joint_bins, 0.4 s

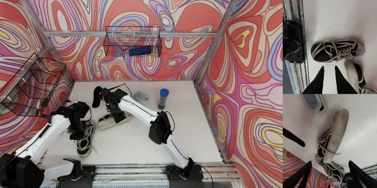R joints 54 133 134 -76 3 110, 302 100 150, 19 18 -97, -80 -54 -26, 85. L joints -14 71 57 -79 -9 -110, 172 288 134, -2 15 -99, 99 11 0, 25. Camera -118 -57 873, 63 -1 -78, -1 -100 0

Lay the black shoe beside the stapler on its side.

128 131 133 125 128 128 233 128 128 128 128 128 128 69
